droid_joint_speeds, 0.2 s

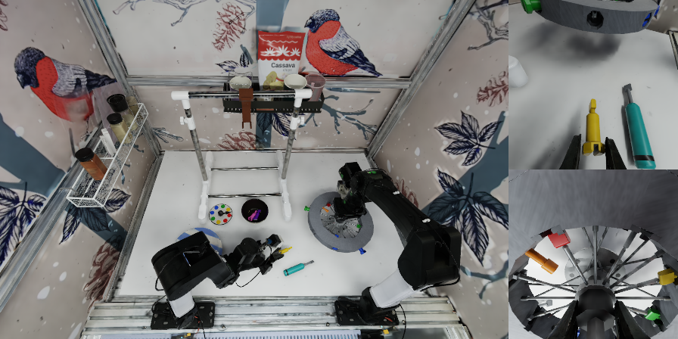R joints 9 95 78 -72 1 8, 297 -261 131, 2 0 -100, 0 -100 0, 32. L joints -54 100 19 57 15 0, 190 -24 51, 31 -85 -42, -91 -39 11, 19. Camera -93 87 894, 63 -2 -77, -1 -100 1

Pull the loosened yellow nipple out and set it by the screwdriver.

[-0.01, 0.03, 0.03, -0.03, 0.00, -0.58, 1.00, -0.12, 0.15, -0.16, 0.28, -0.19, -0.17, 1.00]
